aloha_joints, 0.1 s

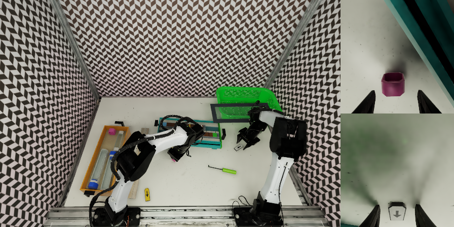R joints -11 123 86 -63 -12 45, 353 -334 14, -15 23 -96, -83 -55 0, 42. L joints -49 117 89 -63 -15 -101, 279 44 62, 18 19 -97, 77 -64 2, 53. Camera -129 80 883, 63 -1 -77, -1 -100 1
[-0.863, 2.045, 1.546, -1.096, -0.255, -1.758, 0.57, -0.190, 2.143, 1.497, -1.098, -0.208, 0.779, 0.45]

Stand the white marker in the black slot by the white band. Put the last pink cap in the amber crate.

[-0.866, 2.049, 1.530, -1.085, -0.257, -1.769, 0.58, -0.190, 2.143, 1.497, -1.098, -0.208, 0.779, 0.45]
